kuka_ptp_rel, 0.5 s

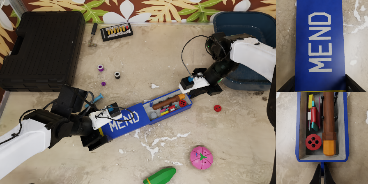R joints 12 129 96 -63 -29 -104, 375 -138 23, -21 45 -87, 91 42 0, 5. L joints -18 75 34 -26 21 43, 235 164 46, 22 -45 -87, -91 -42 -1, 81. Camera 18 24 703, 47 5 -88, 3 -100 -4

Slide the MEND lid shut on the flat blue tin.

R: GRIP(0.0)
L: PTP_REL {A1 -3.84, A2 2.95, A3 2.25, A4 2.18, A5 -1.48, A6 -3.74}
L: GRIP(70.4)
